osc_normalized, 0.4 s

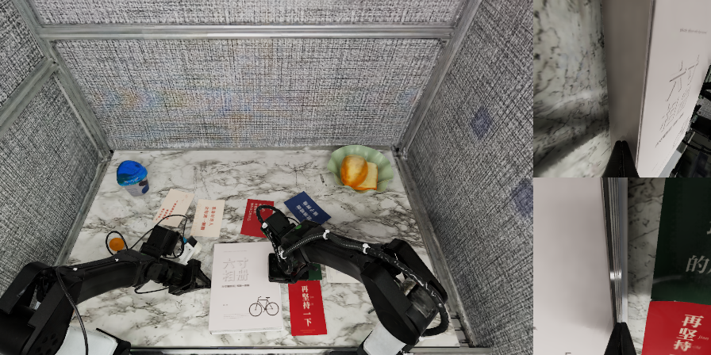R 208 -90 44, -1 19 -98, 1 -98 -20, 0. L 200 114 32, 3 -69 -72, 4 -72 69, 0. Camera -124 -53 888, 64 0 -77, 0 -100 0

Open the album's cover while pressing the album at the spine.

[-0.003, 0.024, 0.185, 0.417, 0.011, -0.004, 1.00, 0.010, 0.006, -0.005, 0.011, -0.008, 0.011, 1.00]
